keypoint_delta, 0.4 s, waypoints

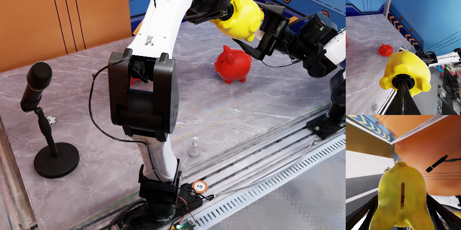R 181 404 806, -87 -48 -10, -41 83 -37, 94. L 117 363 779, 57 56 60, 81 -49 -32, 1. Camera 712, 0 66 75, 100 0 0

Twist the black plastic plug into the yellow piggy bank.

R500500501483534482517467511 L502500507503511486511508483
